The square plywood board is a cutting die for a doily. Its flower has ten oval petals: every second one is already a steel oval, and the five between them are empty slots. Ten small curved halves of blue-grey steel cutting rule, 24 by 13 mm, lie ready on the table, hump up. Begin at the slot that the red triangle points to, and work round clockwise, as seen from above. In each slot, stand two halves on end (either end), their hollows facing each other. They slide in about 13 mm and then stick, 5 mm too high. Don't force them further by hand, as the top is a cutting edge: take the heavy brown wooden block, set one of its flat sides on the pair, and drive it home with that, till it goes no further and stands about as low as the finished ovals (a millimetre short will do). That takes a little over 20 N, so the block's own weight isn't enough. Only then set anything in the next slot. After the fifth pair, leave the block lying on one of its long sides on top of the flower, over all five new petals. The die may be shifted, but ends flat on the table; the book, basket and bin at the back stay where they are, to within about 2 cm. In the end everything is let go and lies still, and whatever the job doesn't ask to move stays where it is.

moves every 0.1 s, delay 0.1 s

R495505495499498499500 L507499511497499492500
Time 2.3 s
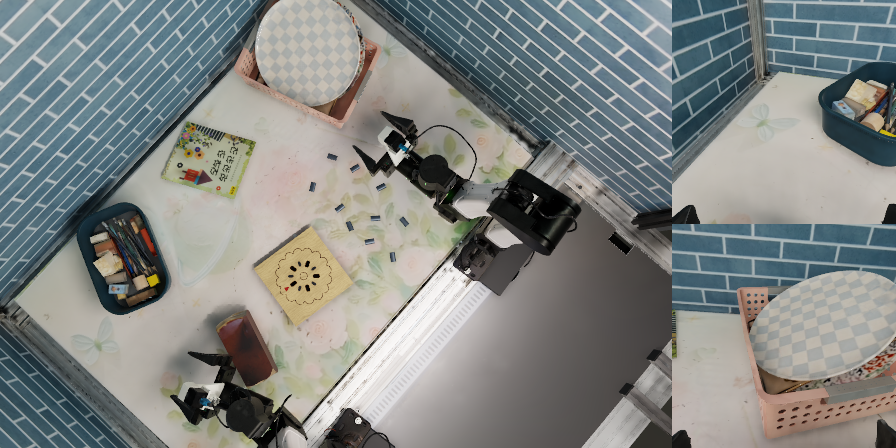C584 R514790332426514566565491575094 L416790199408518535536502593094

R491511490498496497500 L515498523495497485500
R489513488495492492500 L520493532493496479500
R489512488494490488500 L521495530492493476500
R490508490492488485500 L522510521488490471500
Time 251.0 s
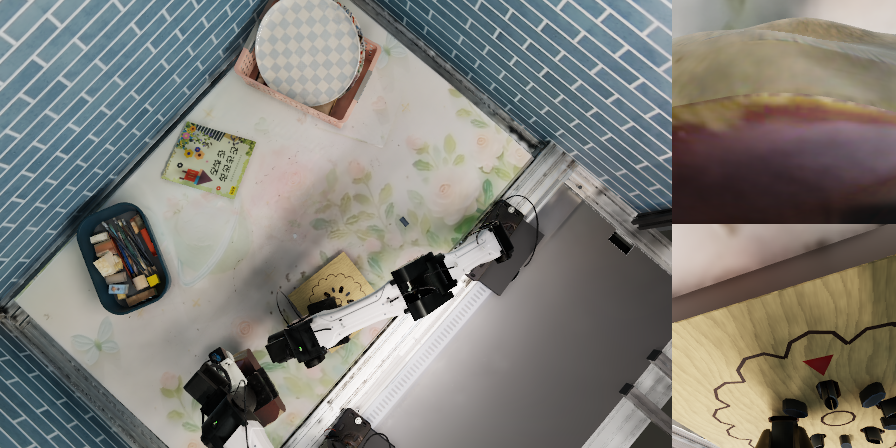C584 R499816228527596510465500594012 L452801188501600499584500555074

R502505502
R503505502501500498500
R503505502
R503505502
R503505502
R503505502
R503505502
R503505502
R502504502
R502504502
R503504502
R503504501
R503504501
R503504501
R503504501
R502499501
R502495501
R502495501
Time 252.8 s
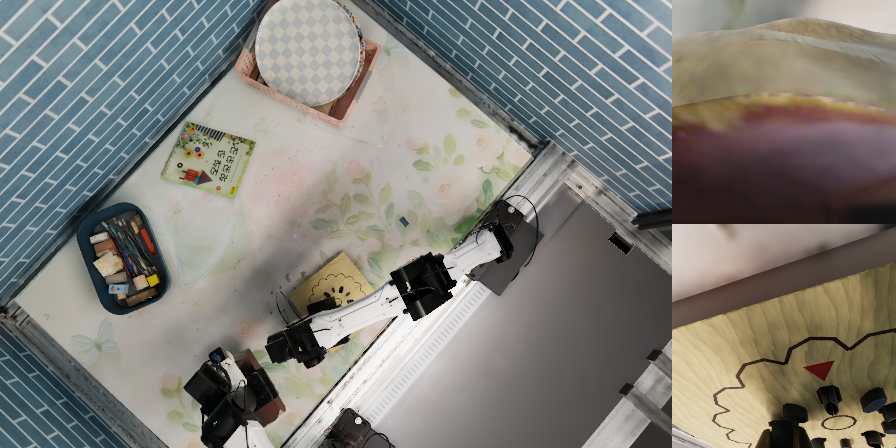C584 R499817228528596510465500594012 L452801188501600499584500555074

R502495501
R502495501
R502495501
R502495501
R502495501
R502495501
R502495501
R502496501
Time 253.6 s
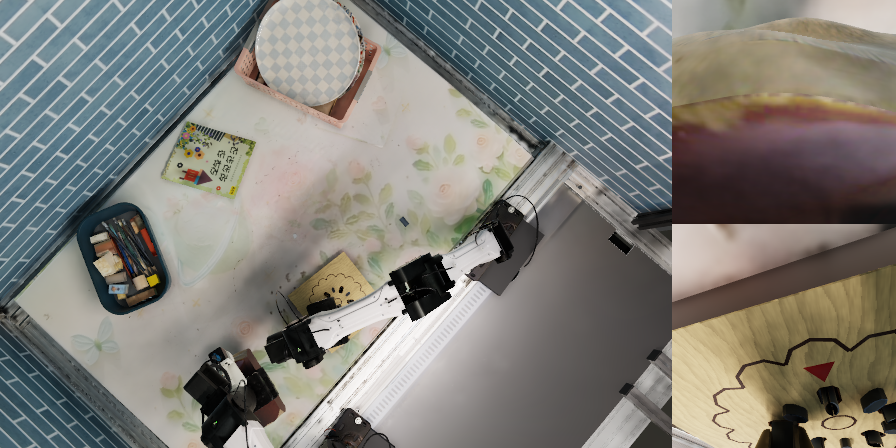C584 R500817228529595510465500594012 L452801188501600499584500555074

R500495500
R498494499
R498495499
R498495499
R498495499
R498495499
R498495499
R498495499
R498496499
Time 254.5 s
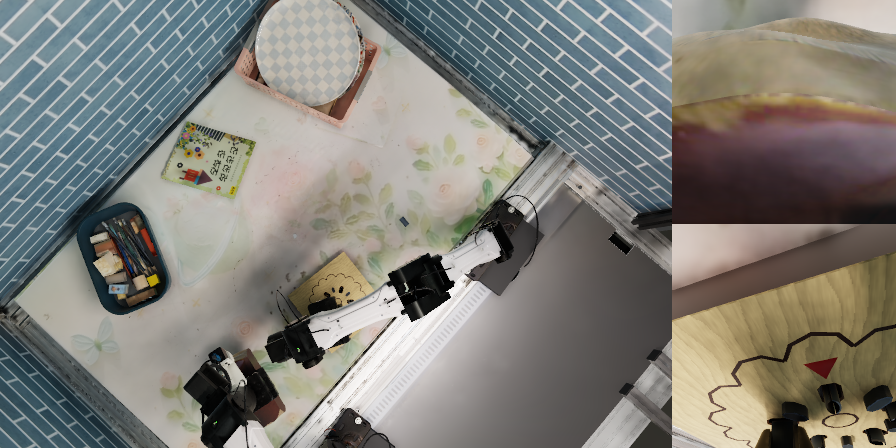C584 R500817228530595511465500594012 L452801188501600499584500555074

R498496499
R498497499
R498497499
R498497499
R498497499
R498497499
R498498499
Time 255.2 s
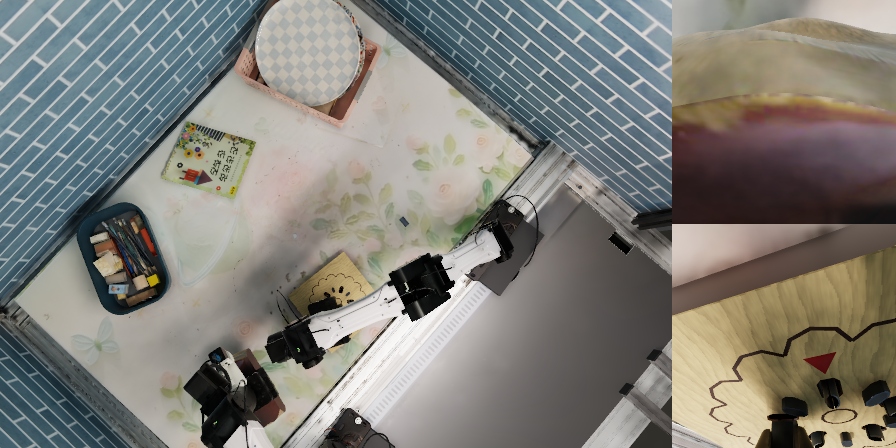C584 R500816228530595511465500594012 L452801188501600499584500555074

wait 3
R499501499500500501500
R498500499
R499501499
R499502499
R500503500
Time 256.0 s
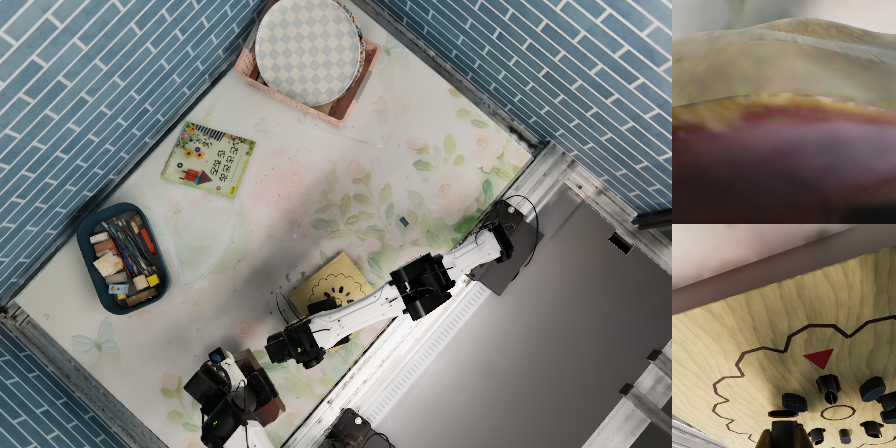C584 R500816228529595510465500594012 L452801188501600499584500555074

R501504500
R502505500500500499500
R503506501
R504506501
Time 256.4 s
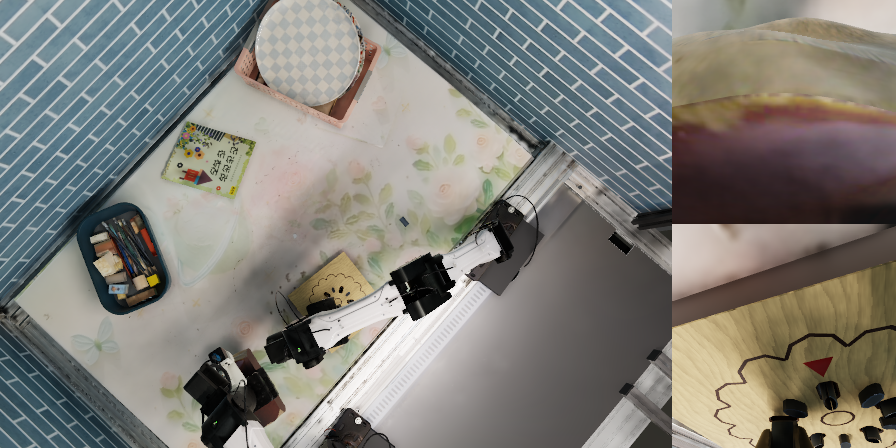C584 R499816227528596510465500594012 L452801188501600499584500555074

R504506502
R505505502502500497500
R505505502502500497500
R505505502502500497500
R505505502501500497500
R505505502501500497500
R505505502501500497500
R505505502501500497500
R505505502
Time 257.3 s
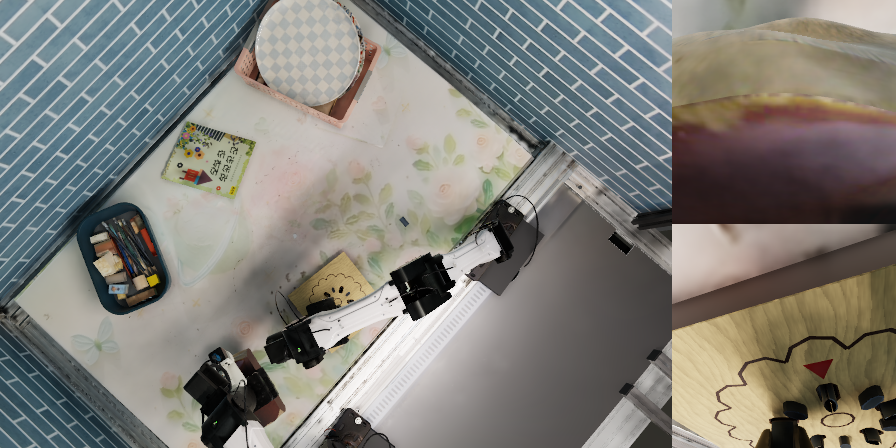C584 R499816227528596510465500594012 L452801188501600499584500555074

R504505502
R502504501
R501503501
R500503500
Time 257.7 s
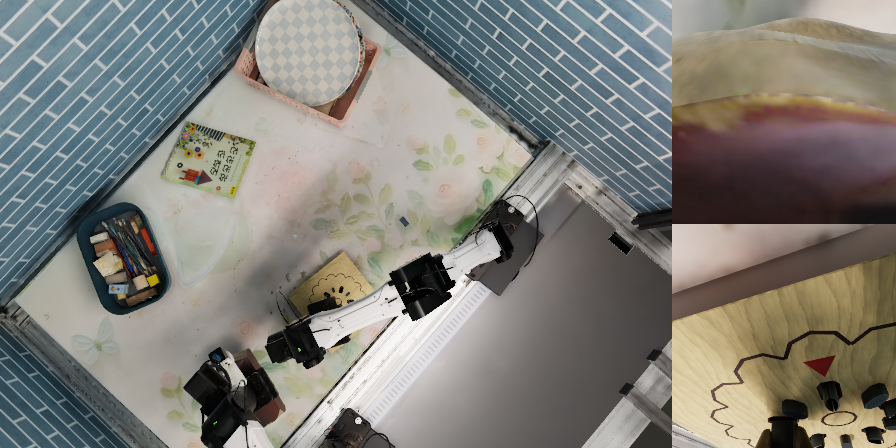C584 R500817228529595510465500594012 L452801188501600499584500555074

R500503500
R500503500
R500502500
hold
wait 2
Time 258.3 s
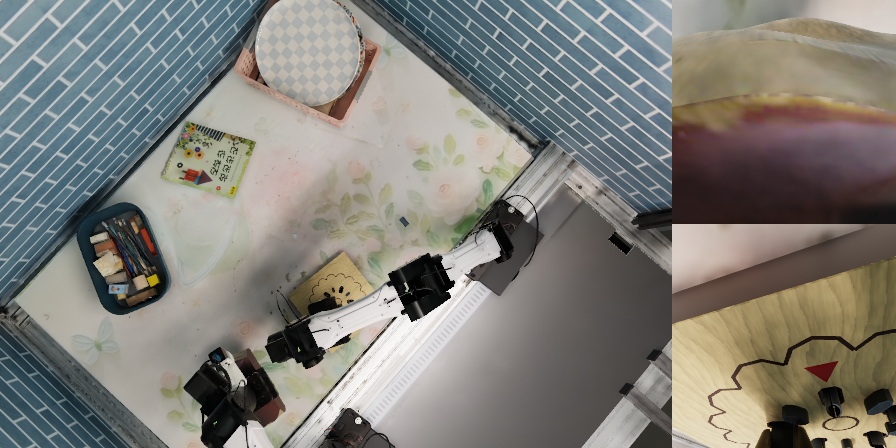C584 R500817228530595511465500594012 L452801188501600499584500555074

hold
R499502499
R498504499
R498504499500500500514
R498503499500500500512
R498502499500500500507
R497500499
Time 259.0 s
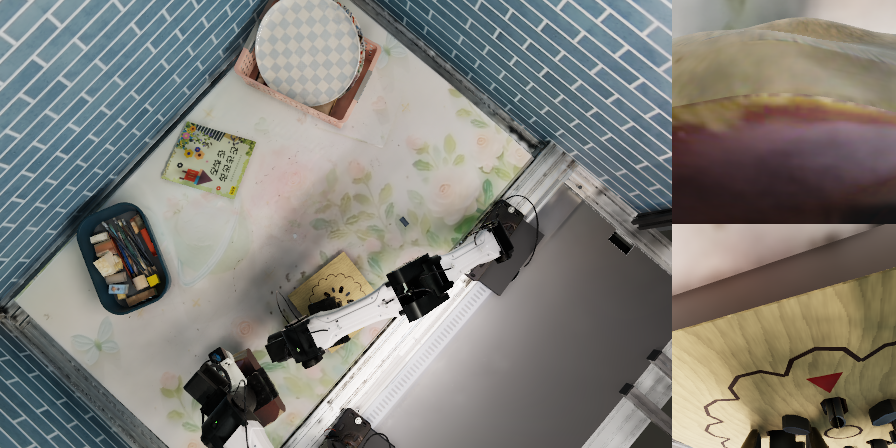C584 R500819228531594511465500594024 L452801188501600499584500555074

R497499498
R497498498
R498495498499500502500
R498492499499500503500
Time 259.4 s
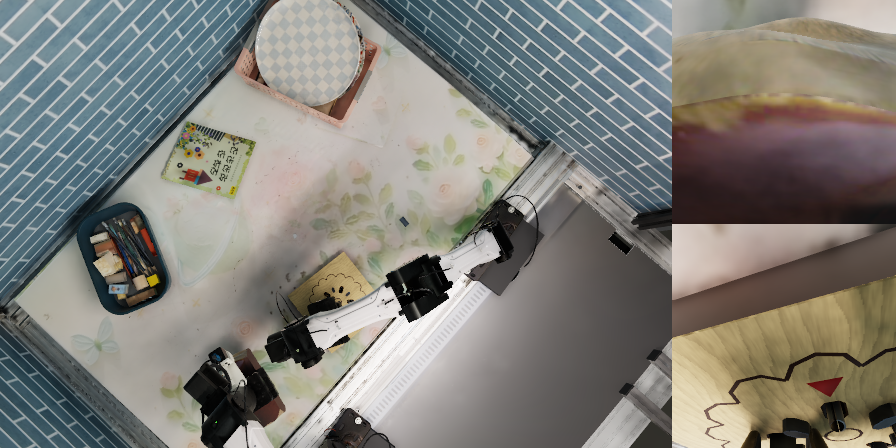C584 R500819228531594511465500594024 L452801188501600499584500555074

R499487500499500504500
R499482500498500505500
R499475500497500506500
R498468499497500508500
R503470510497505507500
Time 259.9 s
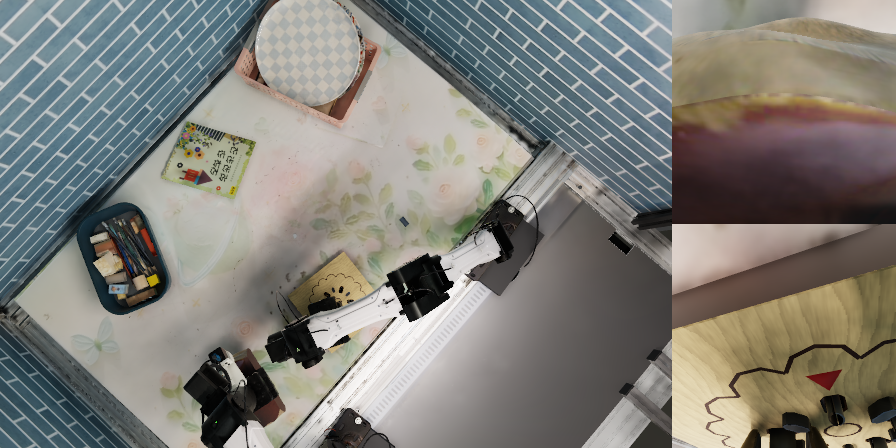C584 R500817228530595511465500594024 L452801188501600499584500555074

R511477521498510504500
R518484532498515501500
R515489538498520502500
R511491535498520503500
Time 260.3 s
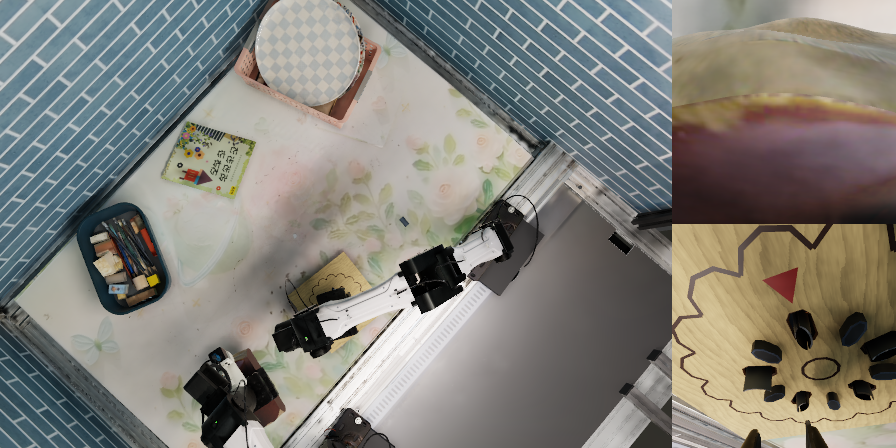C584 R506813234532594508472501596024 L452801188501600499584500555074

R511490533498521505500
R512491531498521506500
R511491526498519506500
R510491528498521506500
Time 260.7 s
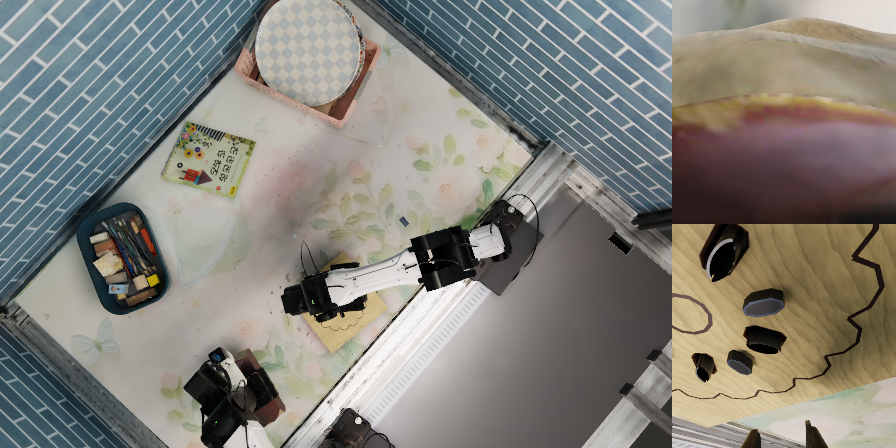C584 R512813247536593502492501600024 L452801188501600499584500555074

R510493530498523507500
R509494525498519506500
R509493527498521507500
R509494528498523508500
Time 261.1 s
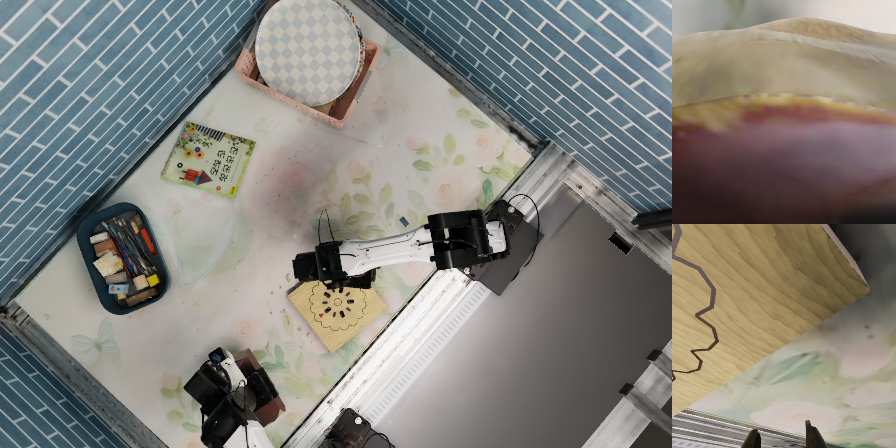C584 R517812257534594494512502599024 L452801188501600499584500555074

R508495521499518507500
R508494525499520507500
R508495526499522508500
R514496530499526508500
